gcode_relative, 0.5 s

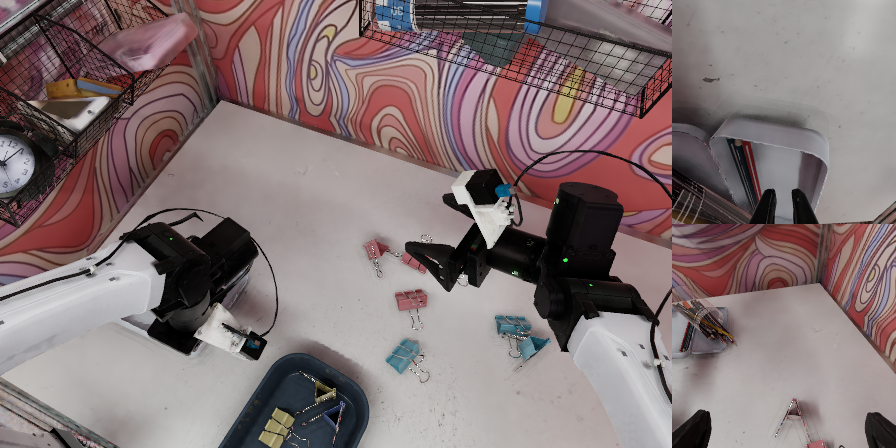R 476 -8 215, 22 92 -32, 97 -24 -2, 94. L 240 282 70, -5 24 -97, -100 -2 5, 9. Camera 135 -10 722, 48 21 -85, 40 -92 0

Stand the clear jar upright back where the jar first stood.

T1 G91 G1 X0.0 Y0.0 Z0.0 A0.0 B0.0 C0.0 S93.6
T2 G91 G1 X0.5 Y0.4 Z4.4 A0.0 B-0.5 C0.0 S8.3
